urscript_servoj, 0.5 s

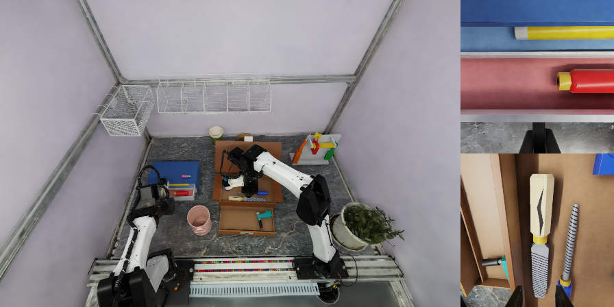R joints 43 121 112 -85 -4 -44, 277 -28 125, -10 1 -100, 99 -6 -10, 28. L joints 13 56 30 -30 6 11, 254 338 85, 56 0 -83, -1 -100 0, 9. Camera -115 52 888, 63 0 -77, -1 -100 -1
servoj([0.7531, 2.1067, 1.9557, -1.4855, -0.0670, -0.7700]) # right
rq_move(179) # right
servoj([0.2264, 0.9750, 0.5276, -0.5309, 0.1120, 0.1975]) # left
rq_move(230) # left

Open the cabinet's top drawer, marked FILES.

rq_move(182) # right
servoj([0.2752, 0.8348, 0.4745, -0.6363, 0.1540, 0.2531]) # left
rq_move(248) # left
